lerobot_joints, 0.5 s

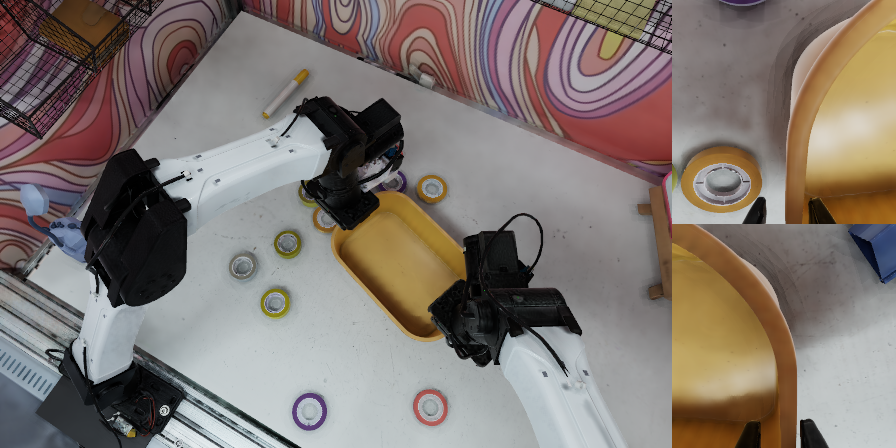R joints 30 107 77 -53 -4 50, 314 -111 57, 8 11 -99, -35 -93 -13, 21. L joints -23 127 106 -66 8 -2, 395 110 54, -2 -14 -99, -35 -93 13, 20. Camera 142 -12 742, 32 18 -93, 47 -88 -1
{"right_j1.pos": 30.1, "right_j2.pos": 107.2, "right_j3.pos": 76.8, "right_j4.pos": -52.9, "right_j5.pos": -3.9, "right_j6.pos": 50.2, "right_grip.pos": 23, "left_j1.pos": -23.3, "left_j2.pos": 126.9, "left_j3.pos": 105.8, "left_j4.pos": -66.2, "left_j5.pos": 7.7, "left_j6.pos": -1.8, "left_grip.pos": 22}

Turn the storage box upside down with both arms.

{"right_j1.pos": 30.2, "right_j2.pos": 106.8, "right_j3.pos": 75.1, "right_j4.pos": -51.7, "right_j5.pos": -3.8, "right_j6.pos": 50.7, "right_grip.pos": 10, "left_j1.pos": -23.7, "left_j2.pos": 126.7, "left_j3.pos": 106.2, "left_j4.pos": -66.2, "left_j5.pos": 7.3, "left_j6.pos": -2.4, "left_grip.pos": 9}
